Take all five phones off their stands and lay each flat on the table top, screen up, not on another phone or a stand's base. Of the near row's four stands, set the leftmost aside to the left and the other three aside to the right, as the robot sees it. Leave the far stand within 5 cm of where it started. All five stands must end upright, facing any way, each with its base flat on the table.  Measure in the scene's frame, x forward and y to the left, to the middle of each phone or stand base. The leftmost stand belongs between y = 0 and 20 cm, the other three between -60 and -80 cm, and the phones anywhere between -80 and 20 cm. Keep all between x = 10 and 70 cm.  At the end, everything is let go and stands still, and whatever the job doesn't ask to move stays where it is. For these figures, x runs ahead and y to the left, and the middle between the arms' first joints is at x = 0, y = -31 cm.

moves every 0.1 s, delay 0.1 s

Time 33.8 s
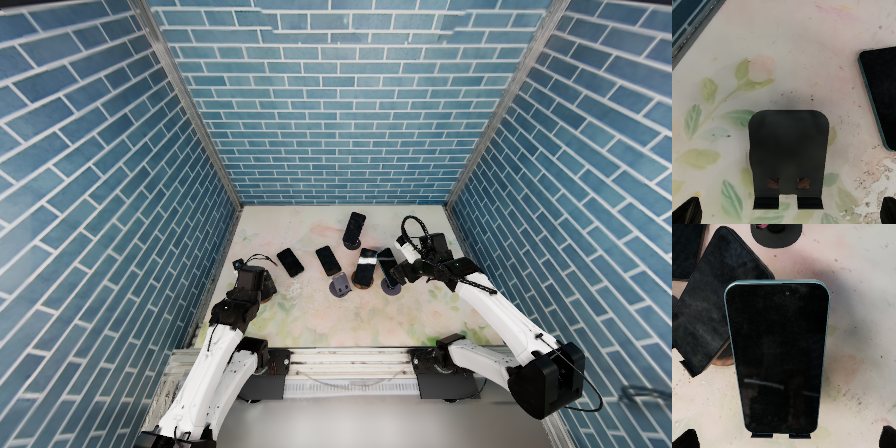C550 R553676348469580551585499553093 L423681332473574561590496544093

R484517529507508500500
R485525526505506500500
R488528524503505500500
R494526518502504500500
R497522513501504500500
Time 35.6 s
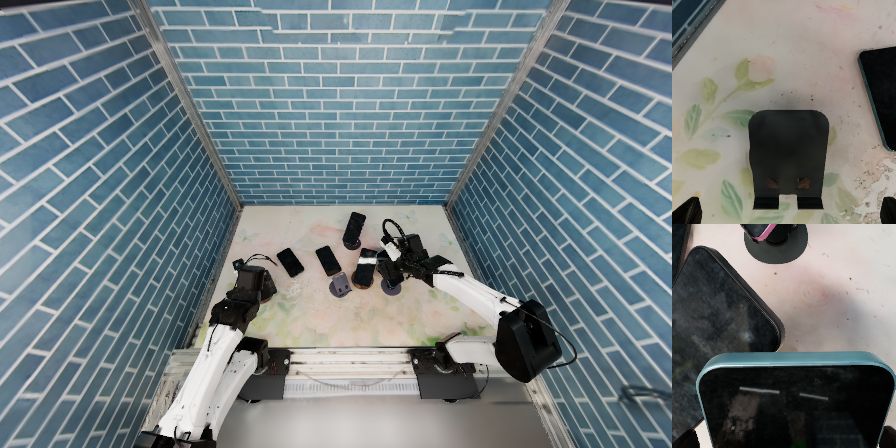C550 R545689357471580552586497552093 L423680332473574561590496544093

hold
hold
hold
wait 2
R500500500500500501465
R500500500500500501465
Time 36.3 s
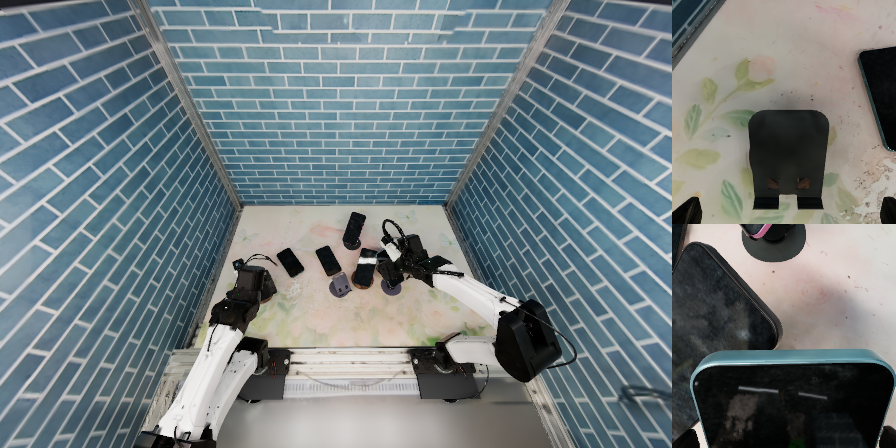C550 R545689357472580552586497552078 L423680332473574561590496544093

R500500500500500500481
R500500499499500500488
R500500499499500500488
R500500499500500500488
R498493503
R495485507
R498475504496500498490
R500465501493500497490
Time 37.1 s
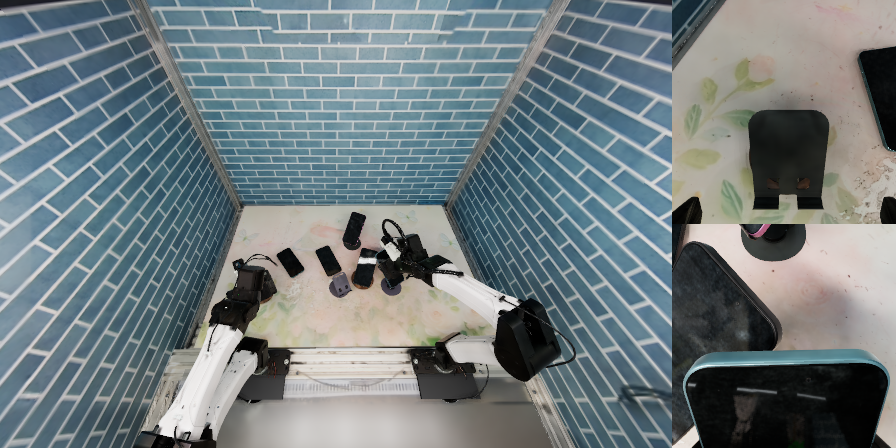C550 R545689358473582550586497552071 L423680332473574561590496544093

R508458505488499494490
R516461509481499491490
R522469535480502491490
R526475556480505491490
R523495563483506492490
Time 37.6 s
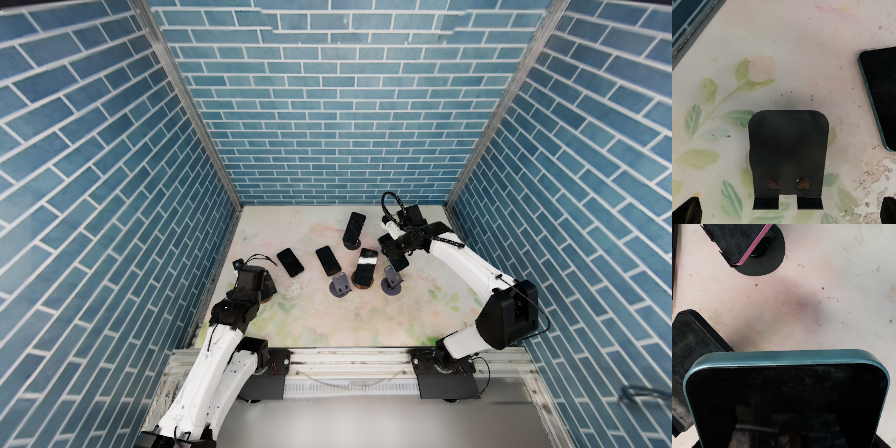C550 R550674373481591537588499548071 L423680332473574561590496544093

R520510561486506492490
R514540537484506491490
R509560523482506490490
R505575505480505490490
R503579498481505491490
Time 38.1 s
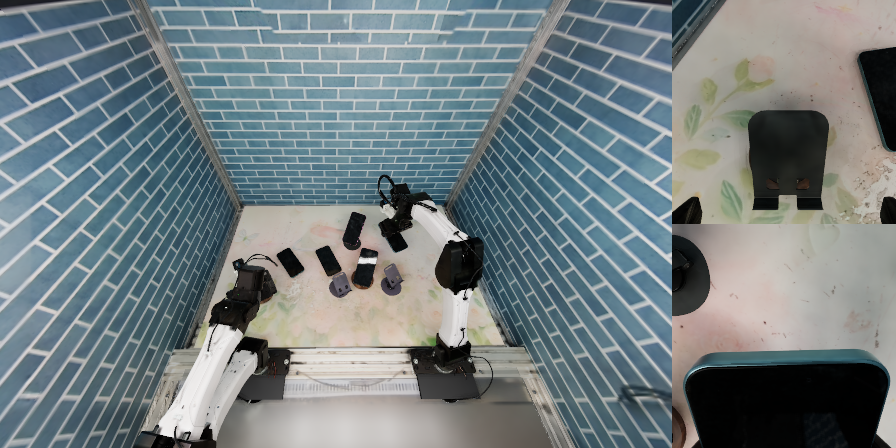C550 R555693393492598518591499541071 L423680332473574561590496544093

R502566497486504493490
R499553499490503495490
R498534498494501496490
R499522495496501497490
R499508495498500498490
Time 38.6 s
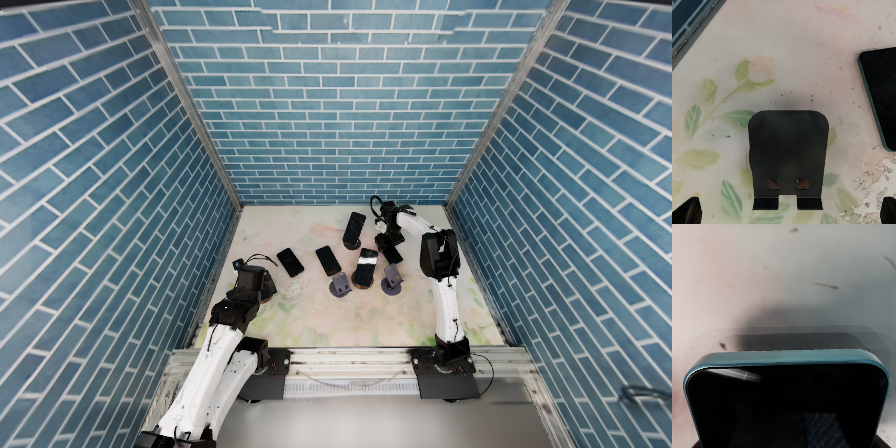C550 R555716392499600503592500538071 L423680332473574561590496544093

R500501495
R500500494
R500500494
R500500494
R501500494
R500500494
R500500494
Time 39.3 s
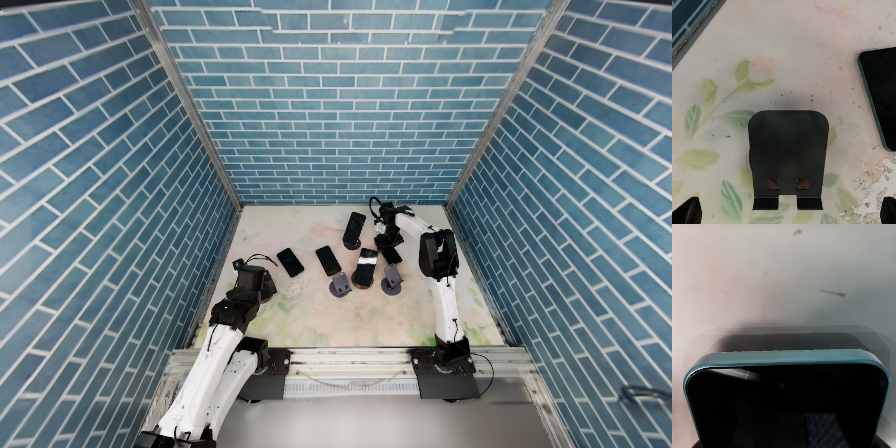C550 R555717392499600503593499538071 L423680332473574561590496544093

R501500495
R501500495
R500500495
R500500496
R500500497
R500500497
R500500497
R500500497
R500500497
R500500497
R500500497
R500500497
R500500497
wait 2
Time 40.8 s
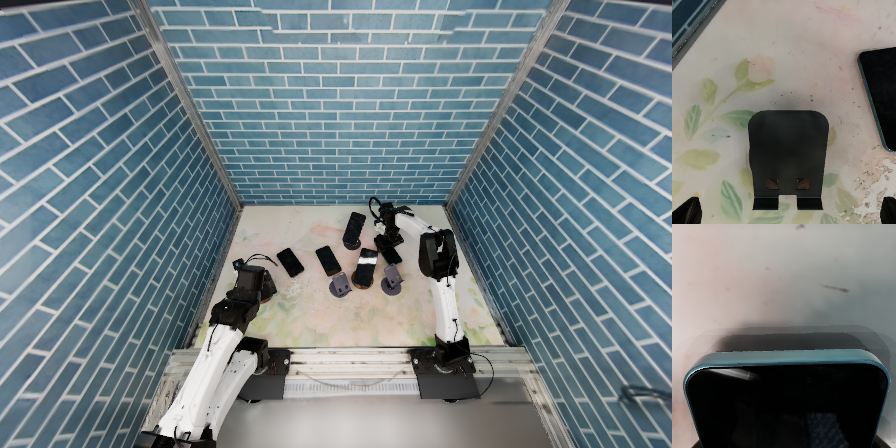C550 R555717391500600503592499538071 L423680332473574561590496544093

hold
hold
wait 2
R501500501500501500521
R501500501500501500521
R500500501500500500516
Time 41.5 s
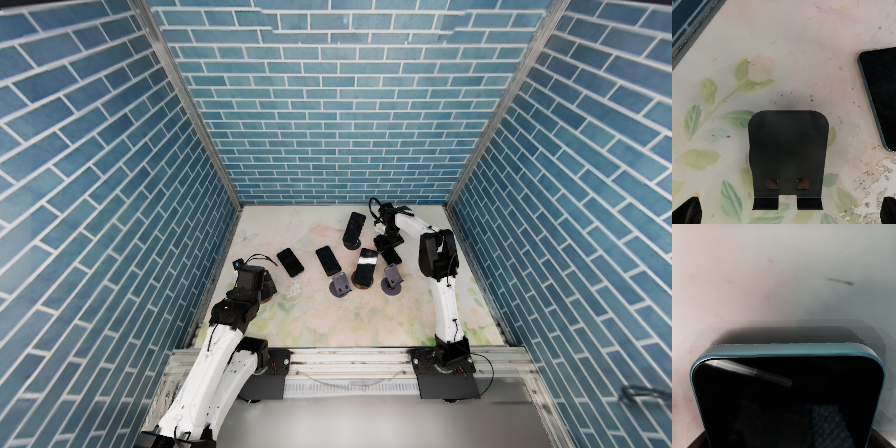C550 R555717390500600501592499538090 L423680332473574561590496544093

R499499505
R499499507
R499499507
R500485503501501501500
R501471499500500500500
R499452496503498504500
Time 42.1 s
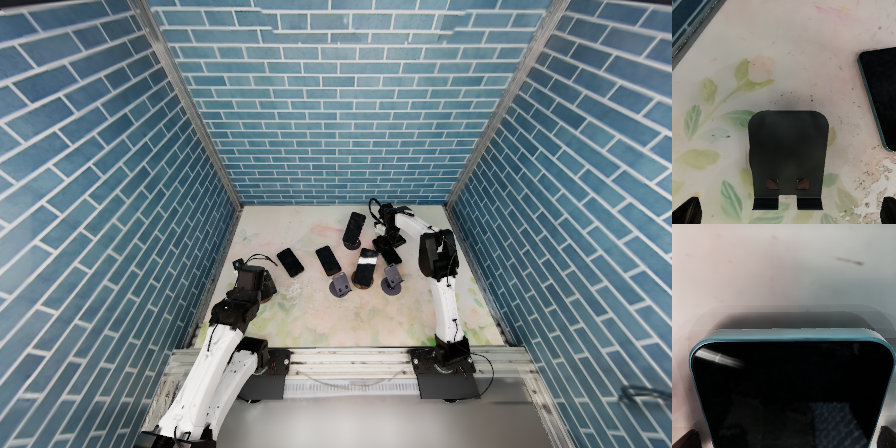C550 R555715389501600499592500538091 L423680332473574561590496544093

R496438494507495507500
R494418494516494511500
R492404496524493514500
R494406485528493515500
R494413478530494515500
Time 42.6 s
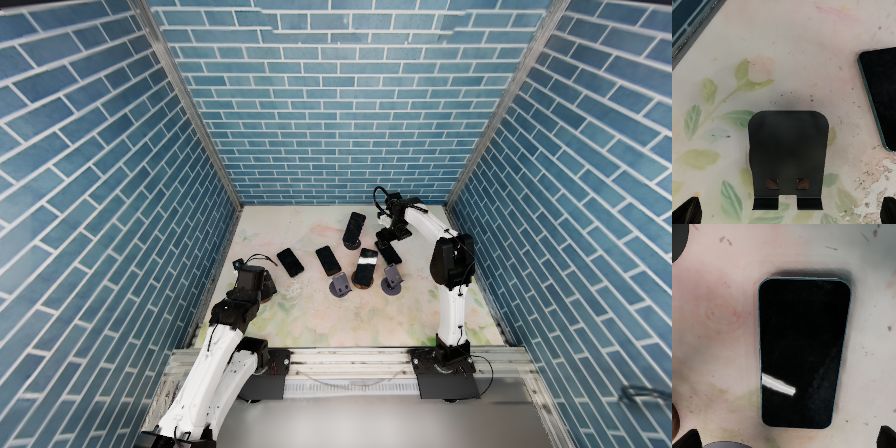C550 R554688384491598515590502543091 L423680332473574561590496544093

R496438462528495514500
R496454456528495513500
R496482447527495513500
R494497444527494513500
R495515450523494512500
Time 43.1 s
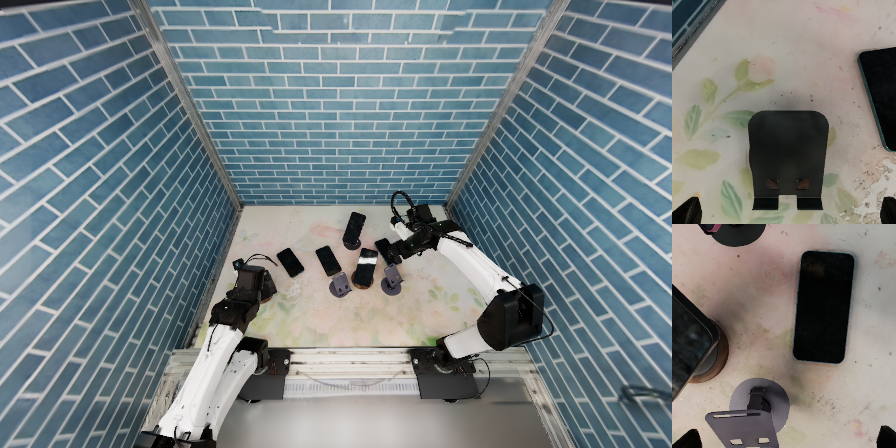C550 R556678355479590538587500549091 L423680332473574561590496544093

R495523460520495510500
R494520480515497508500
R494515492511498507500
R493499507510499506500
R492491513510499506500
